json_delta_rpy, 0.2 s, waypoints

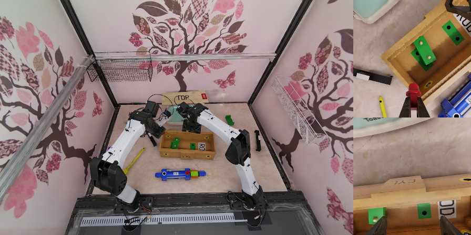R 372 -24 149, 25 -4 -97, -20 -98 -1, 62. L 323 154 207, 28 -30 -91, -69 -72 3, 6. Camera -128 71 888, 64 -1 -77, -2 -100 -1

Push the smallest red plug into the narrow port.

{"right": {"grip": 0.68}, "left": {"position": {"x": -53.2, "y": -3.3, "z": 6.8}, "rotation": {"roll": 6.2, "pitch": 4.8, "yaw": -4.6}, "grip": 0.00}}
